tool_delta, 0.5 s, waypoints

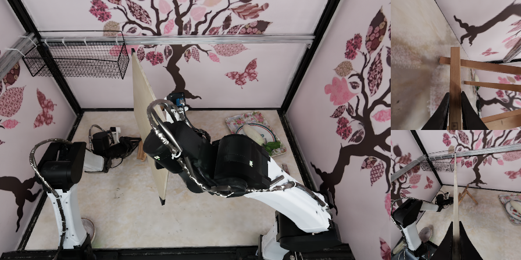R -64 395 315, -41 43 80, 91 19 36, 8. L -266 817 610, 65 32 69, 43 -90 1, 20. Camera 873, 1 77 64, 100 -1 0

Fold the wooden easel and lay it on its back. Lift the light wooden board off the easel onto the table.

R523502500496513508492 L500500500500500500480
